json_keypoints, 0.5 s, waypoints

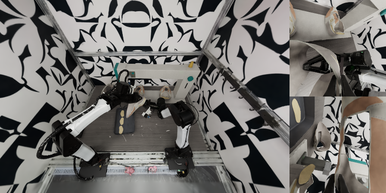R 371 -36 157, 29 96 1, -27 8 96, 5. L 340 -41 266, 37 -72 -58, -33 -69 65, 6. Camera -71 -41 802, 62 -5 -78, -7 -100 1
{"right": {"points": [336.8, -150.9, 156.0, 374.8, -37.0, 144.8, 368.1, -35.1, 168.7]}, "left": {"points": [295.3, 46.1, 335.3, 336.0, -49.7, 274.2, 344.6, -31.7, 257.3]}}

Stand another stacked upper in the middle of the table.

{"right": {"points": [336.7, -151.4, 157.3, 373.5, -37.1, 148.4, 368.2, -35.7, 167.6]}, "left": {"points": [295.4, 46.1, 336.3, 337.6, -48.0, 274.0, 344.4, -34.3, 261.2]}}
